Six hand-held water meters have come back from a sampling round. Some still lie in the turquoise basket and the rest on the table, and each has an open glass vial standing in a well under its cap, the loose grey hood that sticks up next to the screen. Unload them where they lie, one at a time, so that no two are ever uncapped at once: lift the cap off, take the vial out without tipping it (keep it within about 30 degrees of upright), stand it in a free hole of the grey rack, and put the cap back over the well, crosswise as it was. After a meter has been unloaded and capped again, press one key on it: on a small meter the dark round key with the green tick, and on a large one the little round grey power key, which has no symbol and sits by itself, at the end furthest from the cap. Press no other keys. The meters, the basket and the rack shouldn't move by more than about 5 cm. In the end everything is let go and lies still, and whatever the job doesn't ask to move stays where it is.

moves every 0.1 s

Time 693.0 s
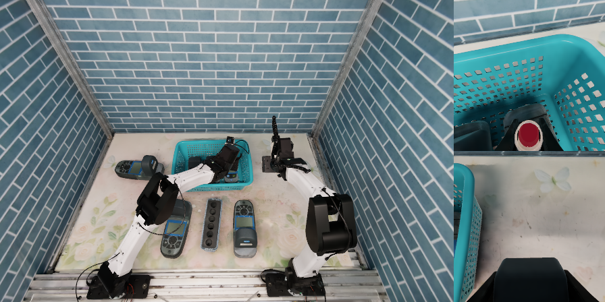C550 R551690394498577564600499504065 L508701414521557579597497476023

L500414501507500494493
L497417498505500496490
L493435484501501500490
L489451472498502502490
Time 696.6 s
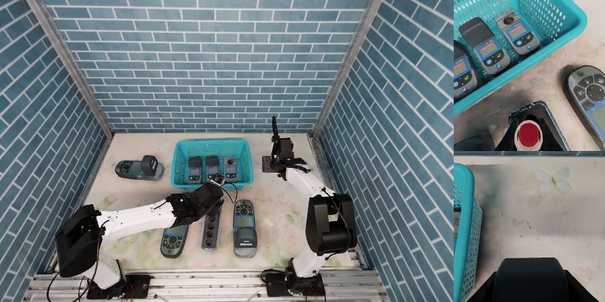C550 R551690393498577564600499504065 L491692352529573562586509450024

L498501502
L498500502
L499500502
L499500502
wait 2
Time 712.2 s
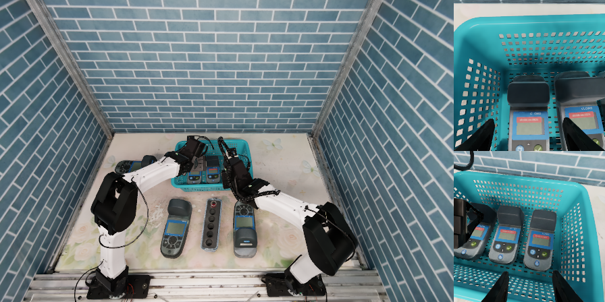C550 R506682378482559578597499523046 L465697399499578563600499502075

R499498502 L500498501
R499498501
hold
hold
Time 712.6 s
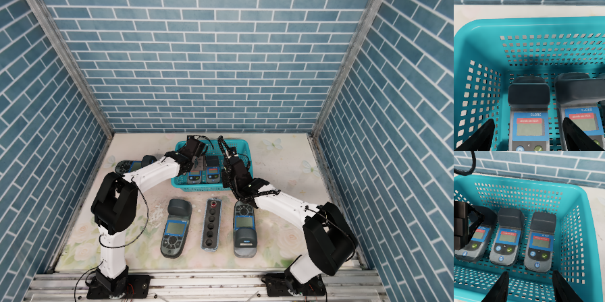C550 R505682378482559579597500523046 L465697400499577563600499503075

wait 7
L500500508
L500501517
L499511525
L497525527
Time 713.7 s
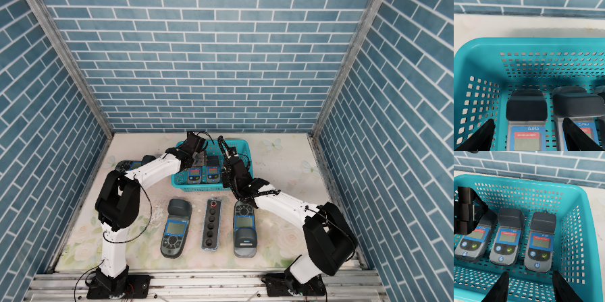C550 R505681378482559579597500523046 L465696406499576566600498505075

L497534516497502502500
L500533506497503501500
L503523500499504500500
L503518498499503500500
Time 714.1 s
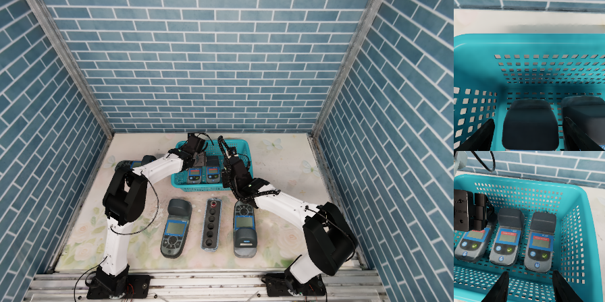C550 R505681378482559579597500523046 L464703410498576565600499505075

L502517496498503500500
L501516495497503501500
L501516494497503501500
L500516493496503501500
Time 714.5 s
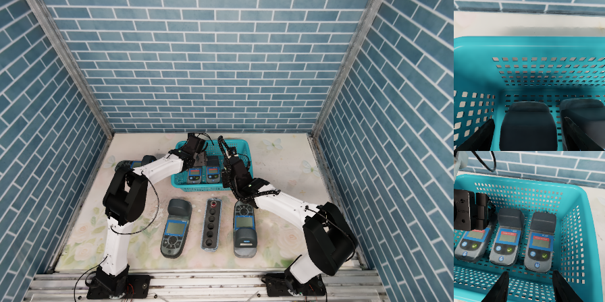C550 R505681378482559579597500523046 L465703411498575566600498505075

L500517493496503501500
L500517492496503501500
L500514494496502501500
L500509496497501501500
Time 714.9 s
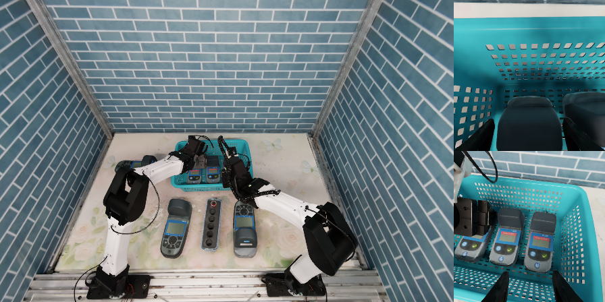C550 R505681378482559579597500523046 L465707409499577564600499503075

L501503499
hold
hold
hold
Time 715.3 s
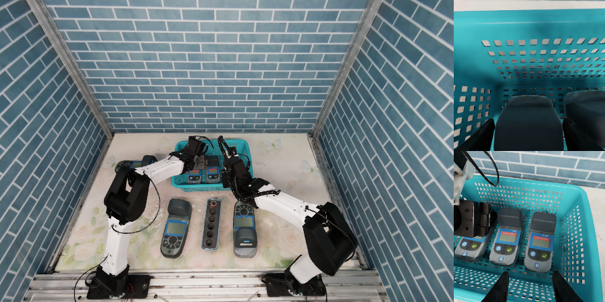C550 R505681378482559579597500523046 L465708409499577563600499503075

hold
L500498500
L500497501
L501497501
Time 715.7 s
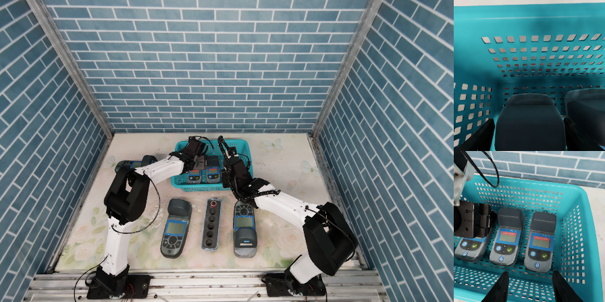C550 R505682378481559579597500523046 L465708408499578563600499503075

L501497502
L501497502
L500498501
hold
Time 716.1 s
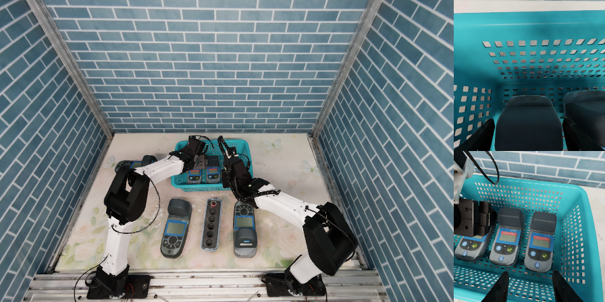C550 R505682378481559579597500523046 L465707409499577563600499503075

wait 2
L500500500501500500493
L500500500501500500493
L500500500501500500486
L499500500501500500486
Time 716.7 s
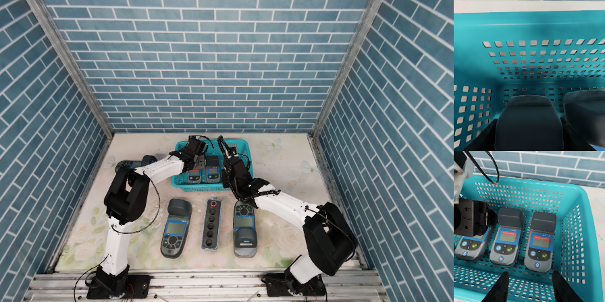C550 R505682378481559579597500523046 L465707409499577563600499503064

L501471503505500497486
L502443505509500495486
L502431504509500495493
L502421503508500495493
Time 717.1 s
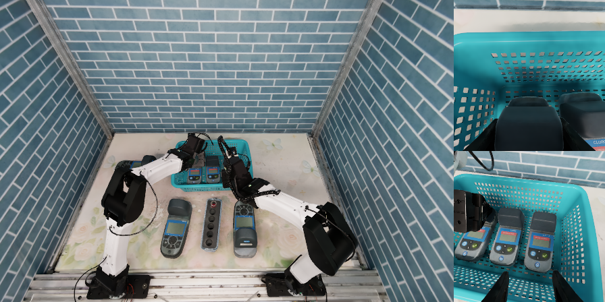C550 R505682378481559579597500523046 L465699410500575566600497503063

L497418501507500496493
L492424497505500498490
R489495507501500501500 L472450490500500501490
R479490513503500502500 L455471486497500502490
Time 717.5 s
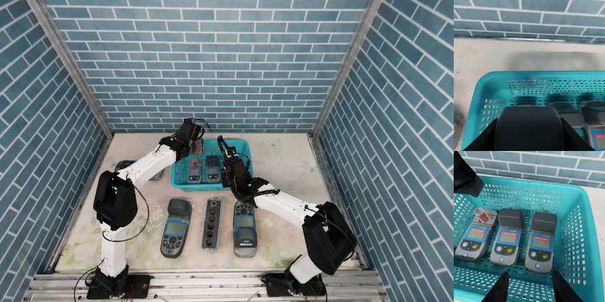C550 R504681379481558579597500523046 L463680411502571570600494503063

R461497521503500502500 L435478485496501503490
R450508524 L425479485497501503490
R439517530 L427473487499503502490
R435520533502503501500 L432469488500504501490
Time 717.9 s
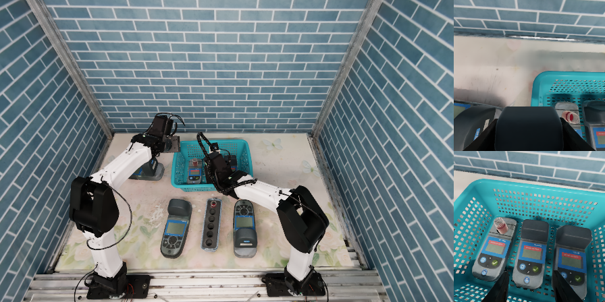C550 R486686387478559578596501526046 L437675408497574567600498508063

R443517530503503502500 L447475490499506501490
R454515525502504501500 L458486491498506501490
R471513517502504500500 L474497492496507501490
R481511513501504499500 L483501494496506500490
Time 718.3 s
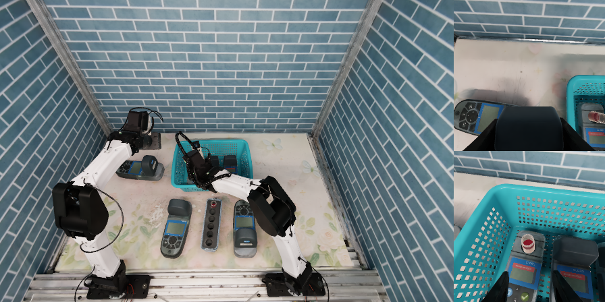C550 R469692395477558578596502526046 L421672408496575566600500507063

R493512506500504497500 L492503494496506500490
R498512504499503497500 L494506496496504499490
R502509502500503497500 L498504497497503499490
R503506501500502497500 L500503498498503499490
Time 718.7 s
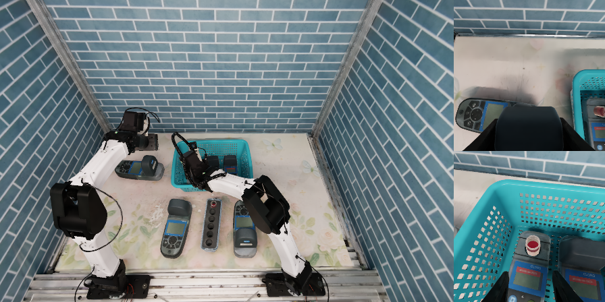C550 R467694396479559578597502525046 L419673407497577564600500505063

R503503501501502498500 L501502498
R503502501501502498500 L501502499
R502502501501502498500 L501502499
R503501501501502498500
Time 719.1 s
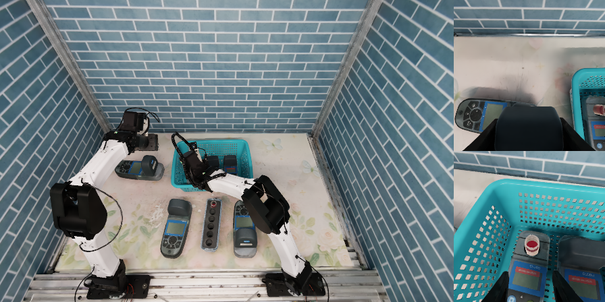C550 R467695396479559578597501525046 L419673407498577564600500503063

R502502500
R502502500
hold
hold
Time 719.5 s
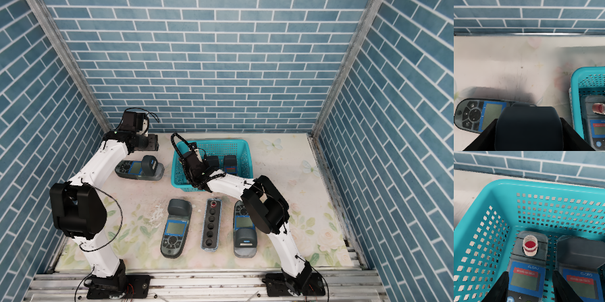C550 R467695396481559579597500523046 L420673407499577563600499502063

hold
hold
R499501507
R498502515
R494504531
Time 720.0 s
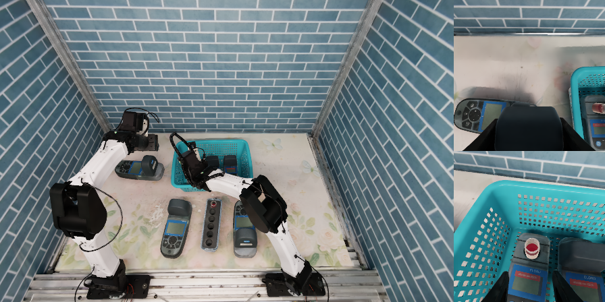C550 R465695398481559579597500523046 L420673407499577563600499502063

R493507543500500500500
R498519539
R502531526
R503533510497498498493
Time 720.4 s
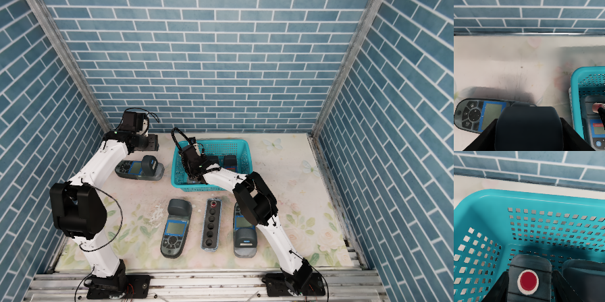C550 R465702409484559579598499520045 L420673407499577563600499502063

R498525505499497500493
R496513504501497502494
R496506504502498503500
R497503503501498503500
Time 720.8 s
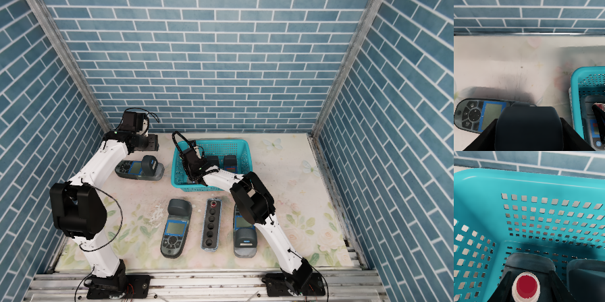C550 R465707410484560579598498521038 L420673407499577563600499502063

R499505502
R499505501
R499505501
R499505501
R500505501
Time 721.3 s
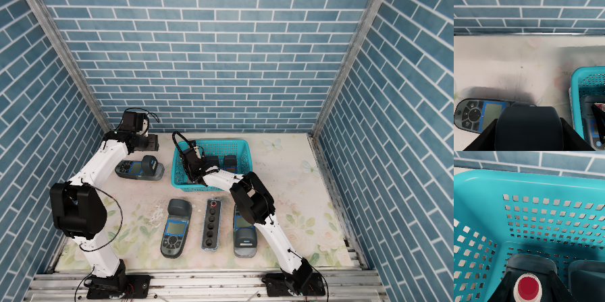C550 R464707410483559579598499521038 L420673407499577563600499502063

R500504500
R499503500
hold
hold
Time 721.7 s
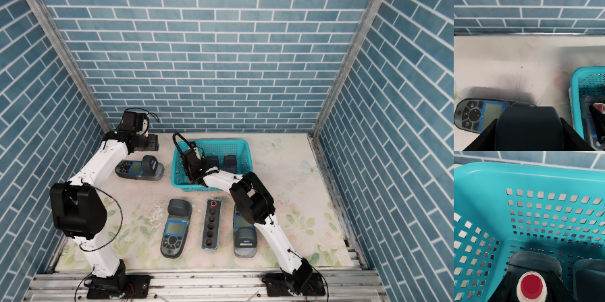C550 R464708409482560578597500523038 L420673407499577563600499502063

hold
R502499501
R502499501
R502500501
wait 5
R500499500500500500493
R500499500501500500493
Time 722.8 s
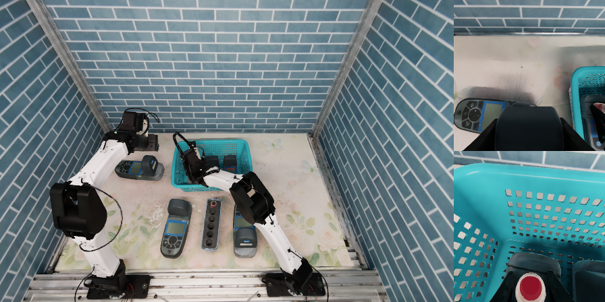C550 R464708409481559578597500523034 L420673407499577563600499502063

R500499500501500500486
R500499500500500500486
R498464502504500503486
R497430504508500507487
